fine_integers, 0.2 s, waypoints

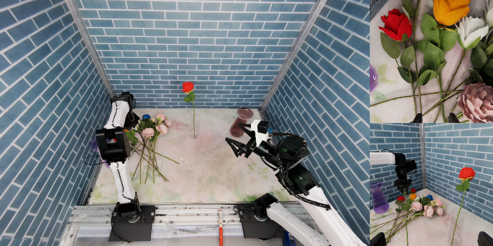R 213 -137 400, 67 74 1, 74 -67 1, 92. L 435 382 151, 10 13 -99, 75 -66 -1, 26. Camera -145 73 876, 65 -2 -76, -1 -100 1
21291,-13714,39955,-17231,-7686,-17388,9225,43540,38220,15106,-27829,-12545,-2246,2587

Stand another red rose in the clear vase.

21285,-13715,39967,-17207,-7685,-17409,9240,41916,39987,12088,-26920,-12841,-427,2600
